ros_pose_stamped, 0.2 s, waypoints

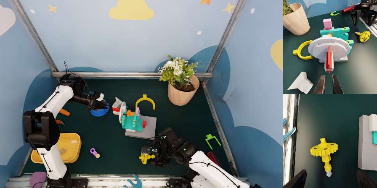R 141 -130 90, 19 54 -82, 98 -3 20, 88. L 360 132 207, -6 -89 -46, -98 14 -15, 14. Camera -117 -63 898, 63 0 -77, 0 -100 0
right_pose: {position: {x: 0.1406, y: -0.1295, z: 0.0900}, orientation: {x: -0.665, y: -0.684, z: -0.271, w: 0.128}}
right_gripper: {position: 0.0876}
left_pose: {position: {x: 0.3599, y: 0.1320, z: 0.2068}, orientation: {x: 0.528, y: -0.672, z: 0.387, w: 0.347}}
left_gripper: {position: 0.0141}

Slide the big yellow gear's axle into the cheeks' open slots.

right_pose: {position: {x: 0.1337, y: -0.1190, z: 0.0818}, orientation: {x: -0.633, y: -0.709, z: -0.281, w: 0.135}}
right_gripper: {position: 0.0879}
left_pose: {position: {x: 0.3599, y: 0.1320, z: 0.2068}, orientation: {x: 0.528, y: -0.672, z: 0.386, w: 0.348}}
left_gripper: {position: 0.0140}
